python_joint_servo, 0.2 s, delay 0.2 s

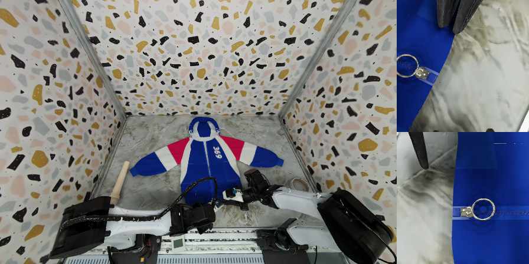R joints 29 80 19 -1 -47 -51, 145 -85 31, -6 79 -61, 100 7 -1, 10. L joints -79 79 32 -9 -10 -16, 89 2 47, 29 -51 -81, -87 -50 1, 31. Camera -62 59 790, 65 -1 -76, -1 -100 1
right.servo_j([0.503, 1.393, 0.327, -0.010, -0.815, -0.891])
right.gripper.move(0.010)
left.servo_j([-1.380, 1.382, 0.556, -0.150, -0.179, -0.280])
left.gripper.move(0.031)

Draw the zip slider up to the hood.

right.servo_j([0.502, 1.382, 0.327, -0.018, -0.799, -0.888])
right.gripper.move(0.000)
left.servo_j([-1.529, 1.600, 0.786, -0.326, -0.656, -0.926])
left.gripper.move(0.032)
